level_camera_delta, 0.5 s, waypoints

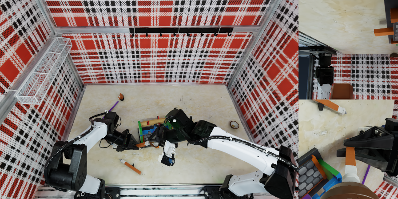R 27 676 308, -69 71 10, -71 -70 7, 55. L -64 764 321, 81 57 -15, 16 2 99, 14. Camera 886, 0 77 64, 100 0 0

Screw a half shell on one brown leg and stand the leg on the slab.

R498499500500500501460 L500500500500500500486
